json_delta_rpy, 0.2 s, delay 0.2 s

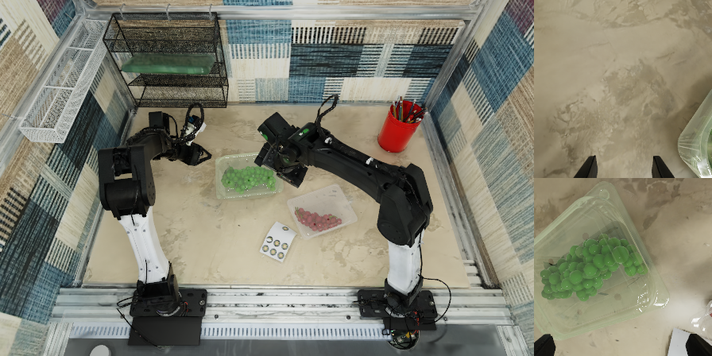R 333 15 156, 32 22 -92, -37 -86 -34, 90. L 462 255 64, 39 -58 -71, -59 -75 29, 38. Camera -186 28 925, 54 2 -84, 1 -100 -1

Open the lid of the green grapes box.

{"right": {"position": {"x": 0.4, "y": -0.1, "z": 0.1}, "rotation": {"roll": 0.0, "pitch": -0.2, "yaw": 0.0}}, "left": {"position": {"x": 0.4, "y": 0.4, "z": 0.3}, "rotation": {"roll": 0.0, "pitch": 0.0, "yaw": -0.3}}}
